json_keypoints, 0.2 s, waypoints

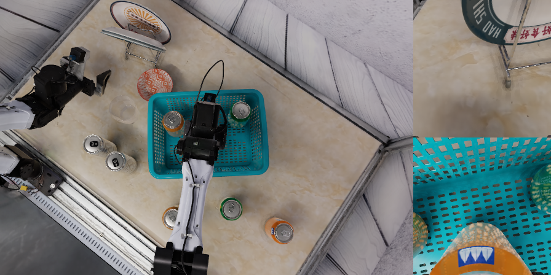R 420 -79 109, 35 19 -92, 46 -89 -1, 66. L 382 336 85, 87 13 -48, 11 -99 -6, 88. Camera 277 -188 960, 15 11 -98, 59 -81 0
{"right": {"points": [378.7, -101.3, 219.5, 400.5, -40.7, 109.6, 440.0, -116.7, 108.8]}, "left": {"points": [278.3, 320.5, 142.5, 388.3, 282.1, 81.3, 376.1, 389.4, 87.7]}}

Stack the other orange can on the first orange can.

{"right": {"points": [387.3, -149.9, 281.8, 426.4, -97.8, 175.0, 450.8, -164.2, 175.0]}, "left": {"points": [278.3, 320.5, 142.6, 388.3, 282.1, 81.4, 376.2, 389.4, 87.9]}}
